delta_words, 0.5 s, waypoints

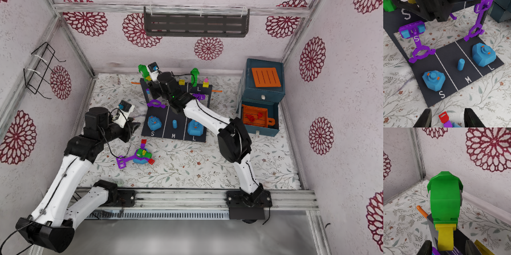R -168 704 619, -60 31 74, 78 1 63, 35. L -222 714 407, 47 58 67, 82 1 -57, 37. Camera 972, 1 88 48, 100 -2 0

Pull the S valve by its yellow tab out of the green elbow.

R left 8 up 1 away 4 ccw 1 close 5 L right 0 tipleft 1 close 1
